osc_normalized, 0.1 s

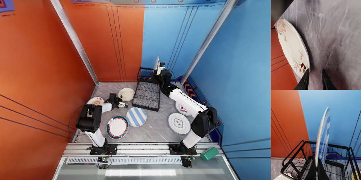R 525 -116 363, 99 11 -9, 10 -99 -11, 4. L 421 216 31, 61 -30 -74, -67 31 -67, 28. Camera -56 58 795, 65 0 -76, 0 -100 0

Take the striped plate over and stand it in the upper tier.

[-0.001, 0.004, -0.025, -0.010, 0.005, -0.001, 1.00, 0.019, 0.000, -0.010, -0.003, -0.005, 0.009, 0.42]
